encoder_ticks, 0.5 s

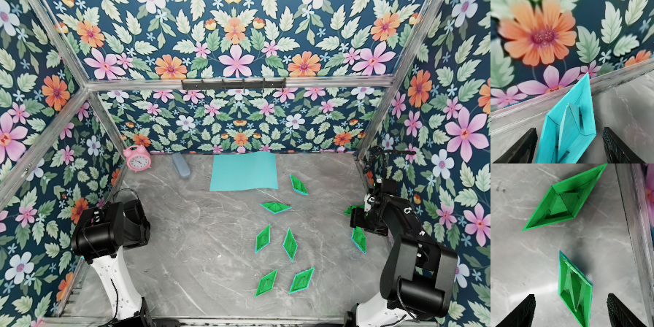R joints -18 94 62 -44 -2 -1, 322 -409 84, 24 -5 -97, -29 -96 -2, 68. L joints 16 122 42 49 -45 -23, 376 537 29, 38 85 -36, 91 -41 -1, 66. Camera -85 -24 910, 65 4 -76, 2 -100 -3
1842,3114,2757,1549,2030,2032,68,2225,3436,2526,2602,1531,1785,66

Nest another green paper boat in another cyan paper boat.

1930,3090,2719,1693,2210,2364,69,2226,3434,2525,2610,1523,1778,66
